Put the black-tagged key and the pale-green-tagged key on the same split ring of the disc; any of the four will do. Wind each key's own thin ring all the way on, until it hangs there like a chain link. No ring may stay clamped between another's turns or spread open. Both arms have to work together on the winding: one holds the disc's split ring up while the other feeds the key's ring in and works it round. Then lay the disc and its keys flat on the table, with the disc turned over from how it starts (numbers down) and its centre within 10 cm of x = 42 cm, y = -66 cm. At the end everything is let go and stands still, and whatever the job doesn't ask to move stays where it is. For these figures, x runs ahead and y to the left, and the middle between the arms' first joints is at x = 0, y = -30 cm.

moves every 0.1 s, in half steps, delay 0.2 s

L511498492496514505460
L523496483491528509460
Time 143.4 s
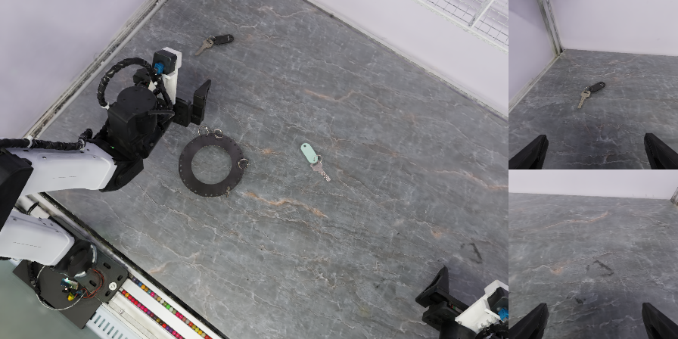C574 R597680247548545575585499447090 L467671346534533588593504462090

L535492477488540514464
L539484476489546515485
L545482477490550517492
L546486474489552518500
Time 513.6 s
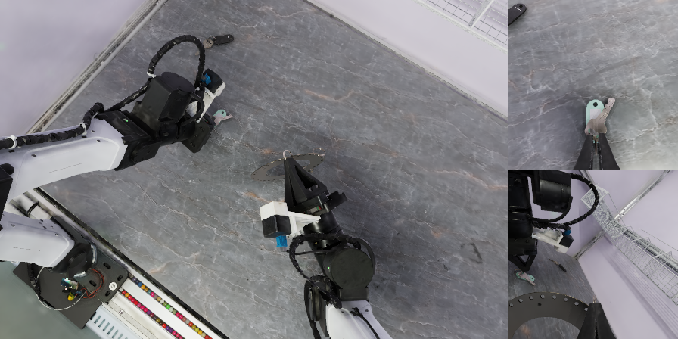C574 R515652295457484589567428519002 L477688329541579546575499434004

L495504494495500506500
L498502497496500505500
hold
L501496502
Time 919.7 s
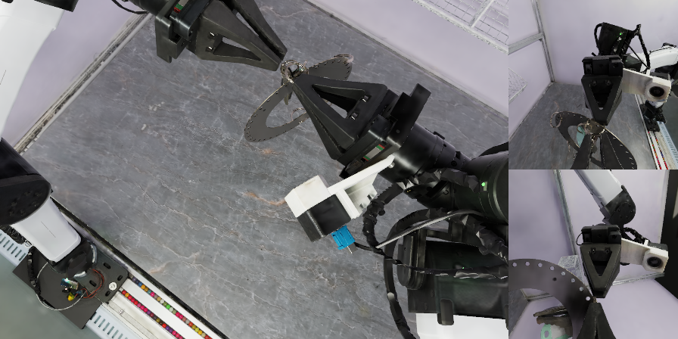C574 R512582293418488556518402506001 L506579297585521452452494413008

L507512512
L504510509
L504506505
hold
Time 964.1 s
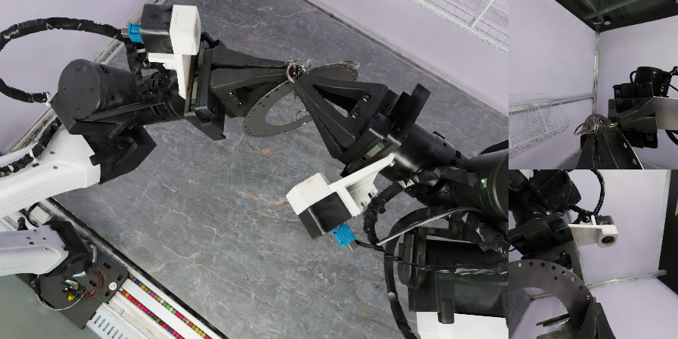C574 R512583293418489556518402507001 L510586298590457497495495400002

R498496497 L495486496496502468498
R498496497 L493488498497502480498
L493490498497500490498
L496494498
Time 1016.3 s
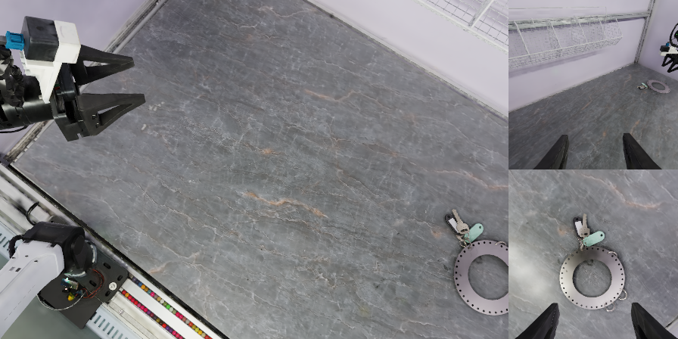C574 R616661251490591540597500524070 L463611309592522533534499406050

hold
hold
hold
hold
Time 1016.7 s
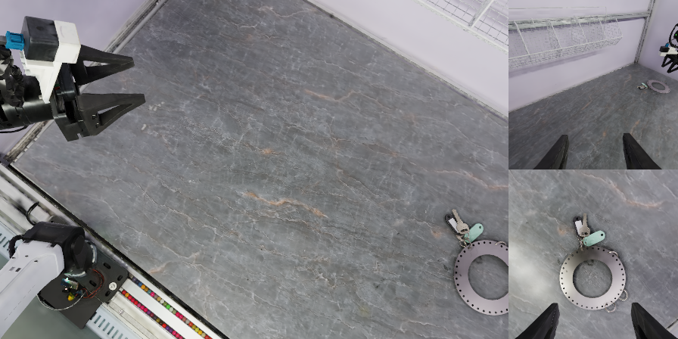C574 R616662251490591540597500524070 L463611309592522533534499406050

hold
hold
hold
hold
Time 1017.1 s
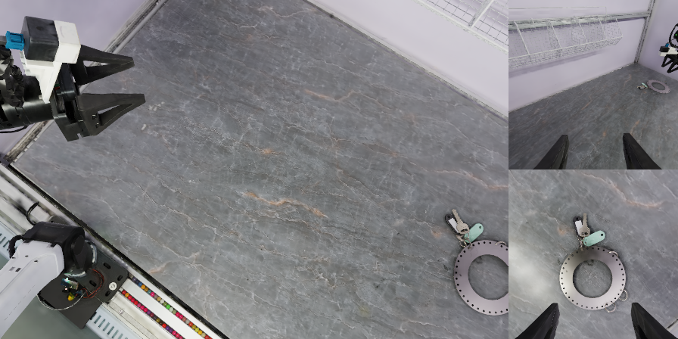C574 R616662251490591540597500524070 L463611309592522533534499406050

hold
hold
hold
hold
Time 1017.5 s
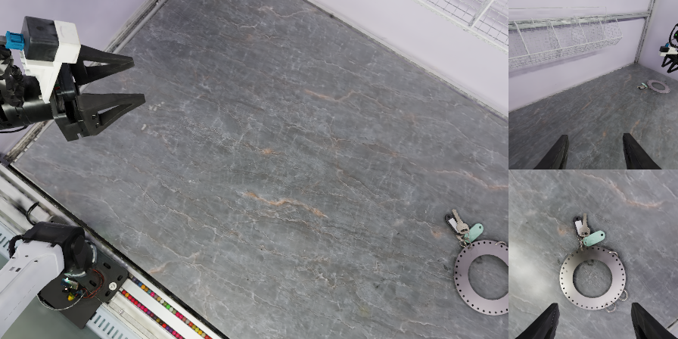C574 R616662251490591540597500524070 L463611309592522533534499406050

done
